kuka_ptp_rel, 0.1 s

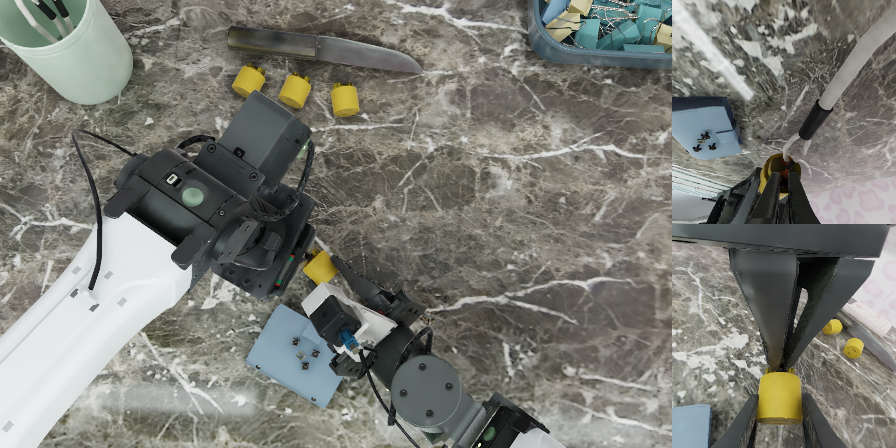R joints 52 98 25 53 12 -11, 278 -5 87, 73 60 -34, 68 -69 24, 31. L joints -35 112 90 -58 19 -98, 303 25 102, -7 -37 -93, 88 -46 12, 9. Camera 225 4 768, 16 -2 -99, -1 -100 2

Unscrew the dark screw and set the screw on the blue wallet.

R: PTP_REL {A1 0.00, A2 0.00, A3 0.01, A4 -0.02, A5 0.15, A6 0.03}
R: GRIP(0.0)
L: PTP_REL {A1 0.14, A2 0.12, A3 0.60, A4 -0.78, A5 0.01, A6 2.16}
L: GRIP(17.1)
